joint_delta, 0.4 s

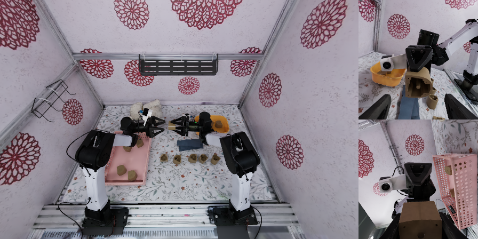R joints 17 118 66 48 -66 103, 412 -12 190, 10 99 -3, -27 0 -96, 45. L joints -12 125 65 78 75 -34, 408 50 194, 2 -100 8, -96 0 28, 71. Camera -52 -41 799, 64 -1 -77, -1 -100 0

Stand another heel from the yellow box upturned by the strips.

R500497500500500500485 L500500500500500500501
